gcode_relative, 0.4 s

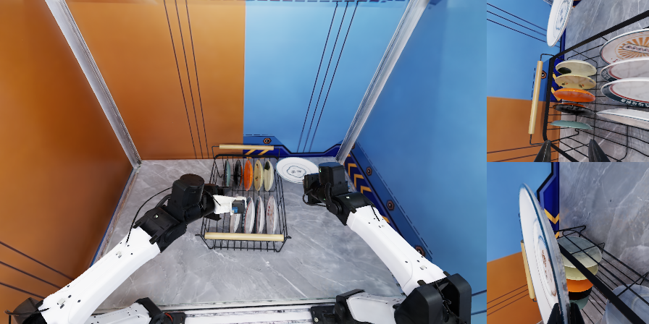R 384 -229 248, 80 11 -59, -59 -5 -80, 5. L 297 58 310, 65 -62 -44, -60 -5 -80, 30. Camera -99 34 852, 70 -4 -71, -4 -100 1

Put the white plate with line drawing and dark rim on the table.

T1 G91 G1 X54.4 Y-56.8 Z-57.7 A-1.2 B0.6 C-9.6 S0.0
T2 G91 G1 X-2.8 Y-8.6 Z-11.4 A-6.8 B19.0 C19.3 S30.5
